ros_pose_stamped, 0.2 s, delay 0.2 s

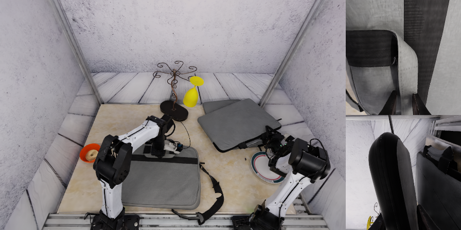R 439 -464 116, 99 12 -3, -3 3 -100, 35. L 304 124 79, -4 -3 -100, -100 6 3, 18. Camera -128 63 876, 66 0 -75, 0 -100 1
right_pose: {position: {x: 0.4389, y: -0.4643, z: 0.1161}, orientation: {x: -0.530, y: 0.482, z: -0.453, w: 0.530}}
right_gripper: {position: 0.0350}
left_pose: {position: {x: 0.3037, y: 0.1238, z: 0.0790}, orientation: {x: 0.686, y: -0.727, z: -0.001, w: 0.024}}
left_gripper: {position: 0.0180}

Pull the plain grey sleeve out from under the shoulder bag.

right_pose: {position: {x: 0.4389, y: -0.4647, z: 0.1258}, orientation: {x: -0.524, y: 0.472, z: -0.465, w: 0.535}}
right_gripper: {position: 0.0002}
left_pose: {position: {x: 0.3080, y: 0.1221, z: 0.0811}, orientation: {x: 0.682, y: -0.731, z: 0.009, w: 0.018}}
left_gripper: {position: 0.0048}
